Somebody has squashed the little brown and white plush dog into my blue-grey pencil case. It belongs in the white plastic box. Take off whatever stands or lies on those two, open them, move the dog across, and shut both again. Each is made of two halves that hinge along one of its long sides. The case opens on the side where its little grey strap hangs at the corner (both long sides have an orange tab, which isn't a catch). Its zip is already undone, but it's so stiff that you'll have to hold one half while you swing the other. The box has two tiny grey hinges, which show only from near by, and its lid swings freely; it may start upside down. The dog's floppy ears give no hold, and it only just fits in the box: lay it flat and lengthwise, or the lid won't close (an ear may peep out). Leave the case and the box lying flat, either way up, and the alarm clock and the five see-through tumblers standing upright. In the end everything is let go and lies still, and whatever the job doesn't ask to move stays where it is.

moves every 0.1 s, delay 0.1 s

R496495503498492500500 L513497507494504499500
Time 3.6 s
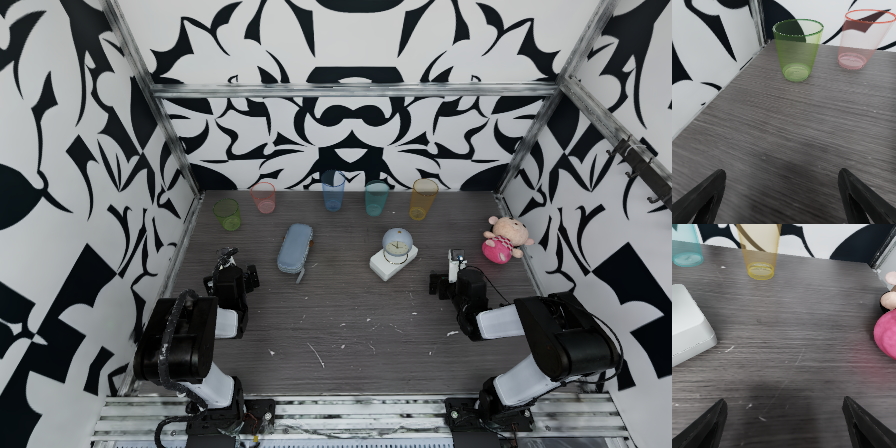C551 R590714376506550586599486501090 L426710372468544584594504534090

R492490505496485500500 L525493514487508498500
R488483508495480500500 L536486521484511497500
R485474513497477500500 L540481523484512497500
R483478510497479500500 L533492512483510498500
R483483506495479499500 L533500506480509498500
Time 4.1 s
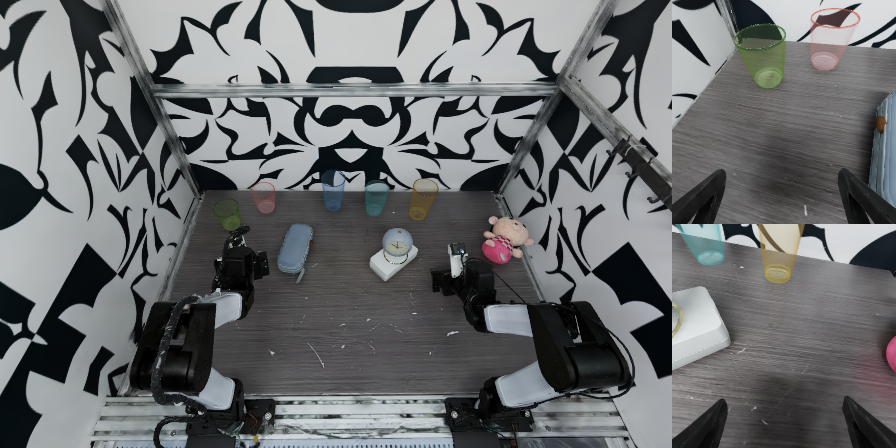C551 R588709379491554584597487519090 L438704381479555581597506522090

R483485504494479499500 L534499506480509498500
R485482505495480500500 L535495510482509498500
R485477507496479500500 L537496512481509498500
R484476506496478500500 L537499510480509498500
R484477504496479500500 L535500508480508498500
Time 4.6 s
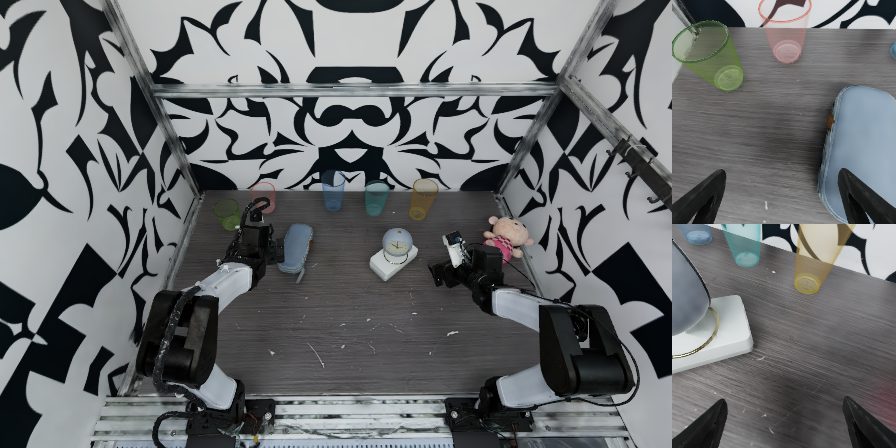C551 R584704382474560576591488540090 L451700388489570570599506509090

R483477504495478501500 L535499508480509498500
R482479503494477501500 L536500509479510498500
R484484501494480501500 L530502505481509499500
R483486500492478501500 L529506503480510499500
R481486498490476501500 L528510502477512499500
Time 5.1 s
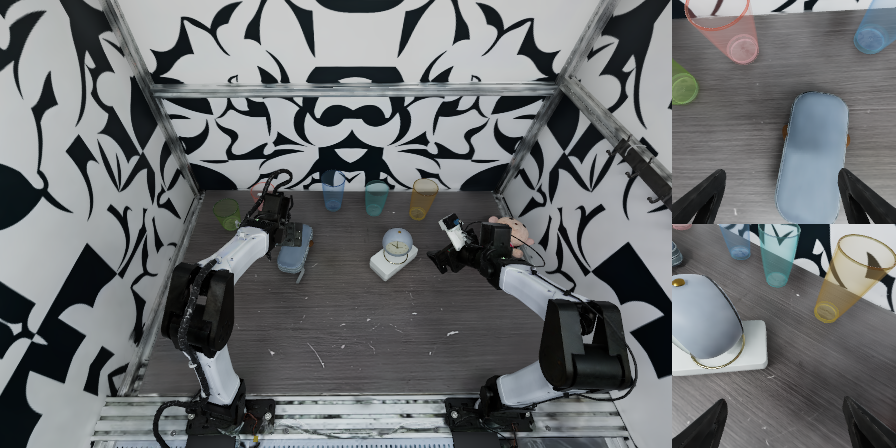C551 R579695386458563566579489560090 L464697396499583556600504497090

R480482501490473501500 L526515505475514498500
R479481500490472501500 L523520503474516498500
R478485495489471501500 L514519492479513499500
R478489492488471502500 L506514486485508500500
R478492488487471502500 L502507483491505501500
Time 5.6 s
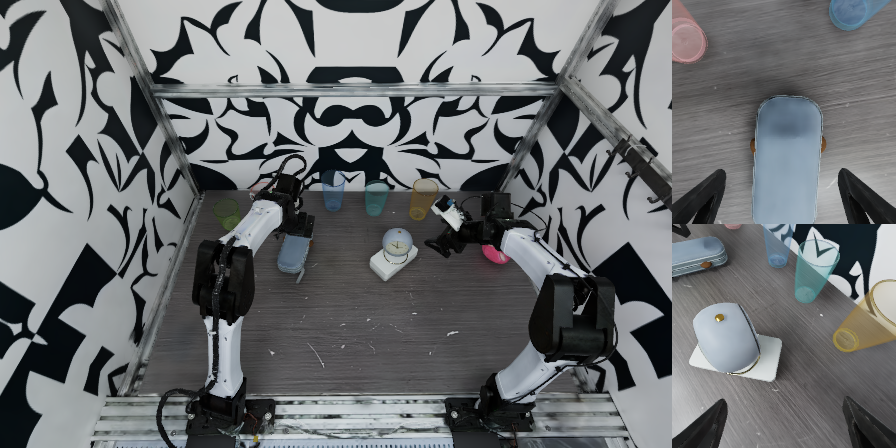C551 R573686392443568547557492582090 L472702401507593536599499484090

R478494486487471502500 L501501490495503500500
R483497482488478503500 L501499494497503500500
R482500480488479503500 L500499495497502500500
R481501479488480504500 L500498497
R480499484490480504500 L500497499
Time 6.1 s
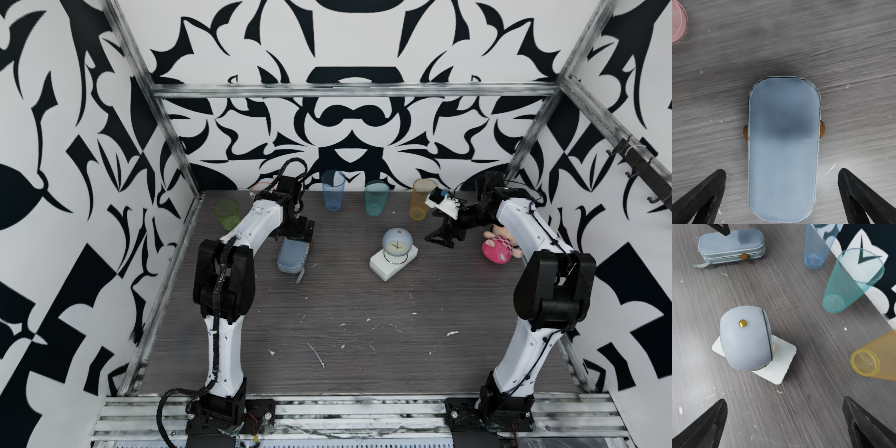C551 R570684393436572525534498594090 L472703398508595531598498482090

R481501483490481504500
R482502481489483504500
R483502481489483504500
R484502481489485504500
R486501481490489505500
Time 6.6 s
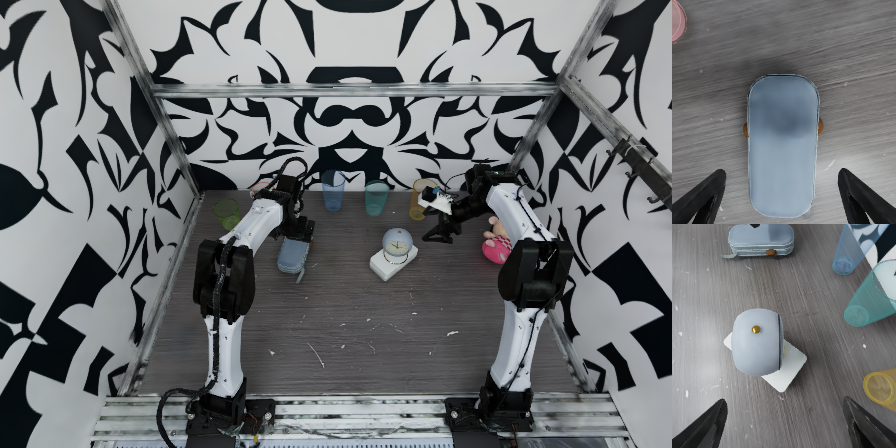C551 R566686394434574510516501599090 L472702398508595531598498481090

R489499480491493505500
R491497482492495505500
R491496486493497505500
R491496488494498505500
R491497489494498505500
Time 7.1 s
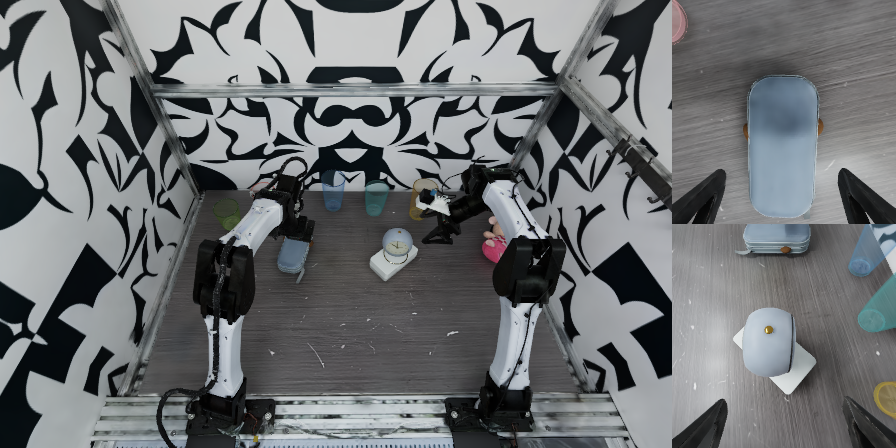C551 R565686391433574504511504599090 L472702398508595531598498481090

R493498490494498504500
R495499493496499503500
R497500496497500502500
R499499497
hold
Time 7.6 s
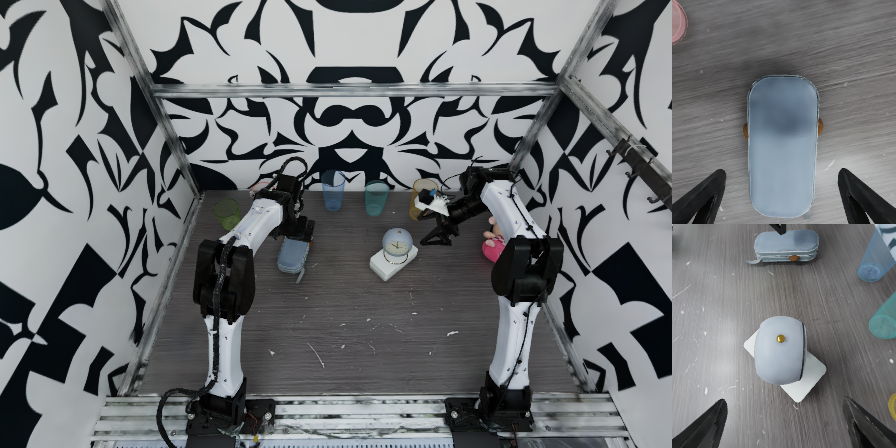C551 R563685389430571500509509599090 L472702398508595531598498481090

hold
hold
hold
R490511498500504499500 L502512507501501500500
R480520496500508500500 L504523514
R473522498502508499500 L504532517
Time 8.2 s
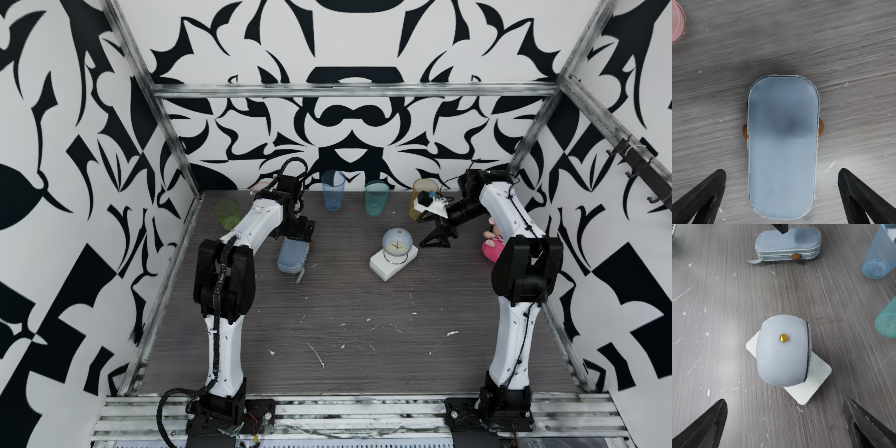C551 R561692385430571496511516598090 L473705399508595531598498481090

R471512510508507499500 L504535518
R474506520512506500500 L504523514
R477509520510506499500 L503513512503501500500
R485506518509505499500 L502505508503501499500
R490500516508504499500 L501503506
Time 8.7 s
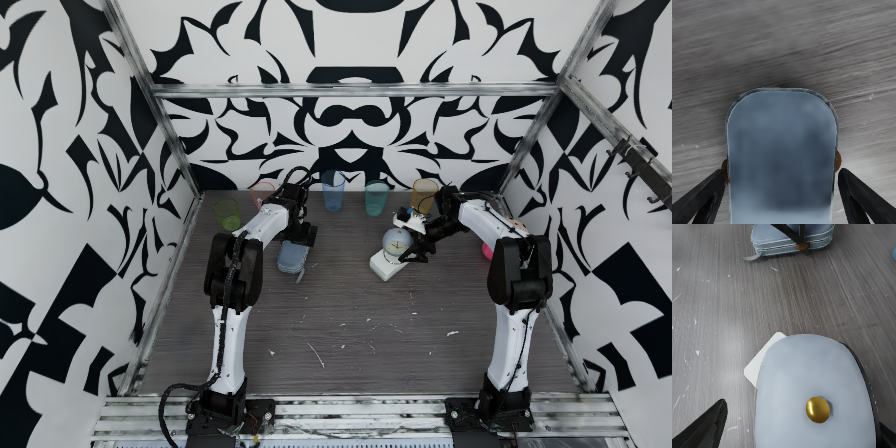C551 R548701384429571498514517598090 L474716403507595530598498481090

R496496515508503499500 L501501505
R500496513507503498500 L501501503
R501496510506502498500 L500502502
R501496508505502498500 L500501502
R502495507505502498500 L500501502
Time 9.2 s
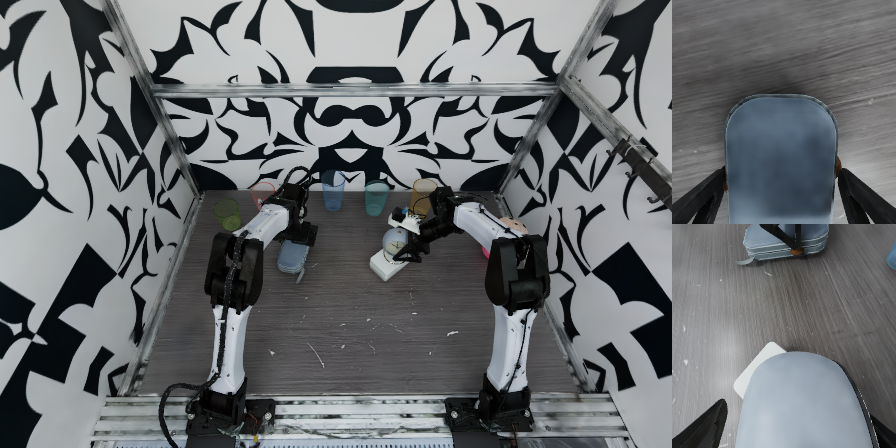C551 R547702386429570501515514598090 L474716404508595531598498481090

R502495506504502498500
R503495506504502498462 L500502500500501500476
R503494507505501498462 L500502499500501501476
R503494506504501498480 L500502499500500501488
R502494504503501498500 L500502499500500501491
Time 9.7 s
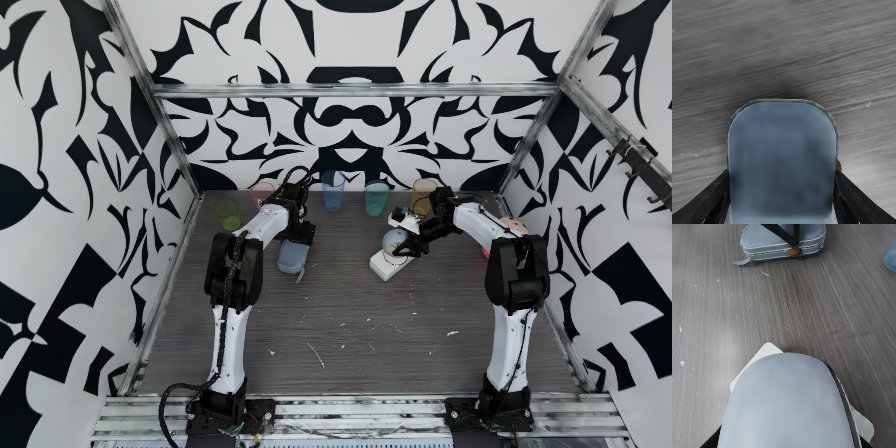C551 R547702387429570503516513598053 L474715405508594532598498480075

R502494503503501498500 L500502499500500501492
R501494503503501499500 L500502499500500501492
R500496502502500499489
R500500501500500500489 L500502499
R500502500500500500492 L500502499
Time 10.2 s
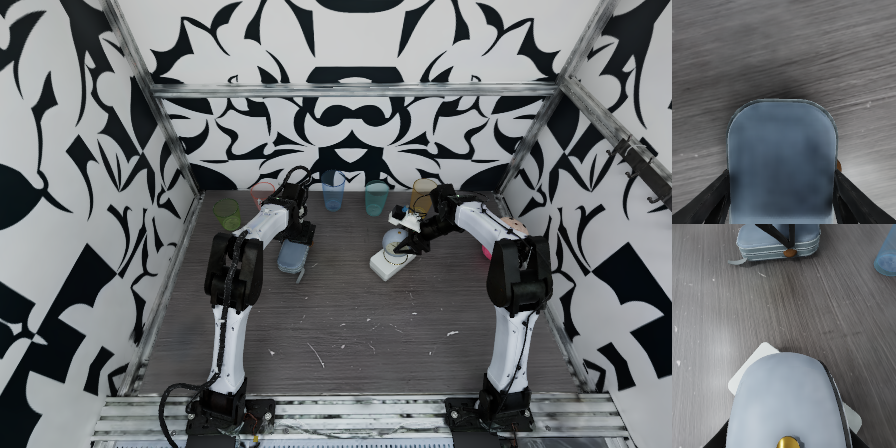C551 R547700388430571505517510598050 L474716405508594532598498480075

R500502500500500500493 L500502499
R500502500500500500493 L500502499
R500487500 L503495498499494500490
R500472500 L506488498499487500490
R500470500 L506487498499487500490
R509473505501508501490 L510487497499482500490
R520483507500516502490 L512487498500477500490
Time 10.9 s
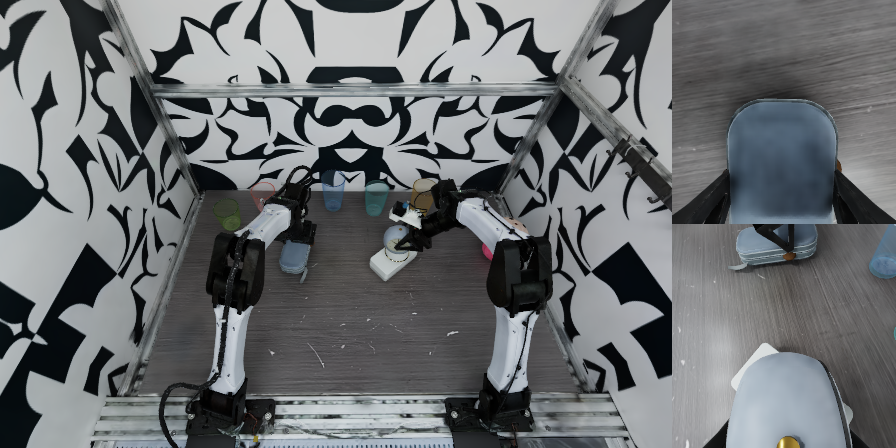C551 R548696389432573506519509598050 L475715404505595531599498489075

R530488511500523502490 L513488498500472500490
R535489518501527502490 L513489498500469500490
R537488524503528502490 L511494497500469500490
R536488526504529503490 L509498496500469500490
R535487526505528503490 L503500496500477501490
